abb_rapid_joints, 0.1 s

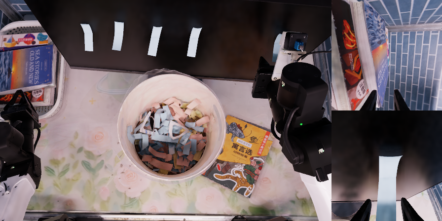R joints 16 84 96 -44 19 8, 413 -236 371, 86 -8 -51, -7 -100 4, 42. L joints 18 77 30 30 1 -87, 386 424 177, 92 27 -28, 28 3 96, 23. Camera 154 -1 938, 25 1 -97, 1 -100 0
T_ROB_R: MoveAbsJ [16.5,83.5,95.9,-44.3,19.4,8.3], vmax, fine, tool0;
T_ROB_R: g_MoveTo 42.1;
T_ROB_L: MoveAbsJ [17.8,77.0,30.4,30.4,1.5,-86.9], vmax, fine, tool0;
T_ROB_L: g_MoveTo 23.4;

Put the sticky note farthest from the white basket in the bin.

T_ROB_R: MoveAbsJ [16.6,83.1,97.8,-41.2,19.1,8.0], vmax, fine, tool0;
T_ROB_R: g_MoveTo 36.9;
T_ROB_L: g_MoveTo 24.1;
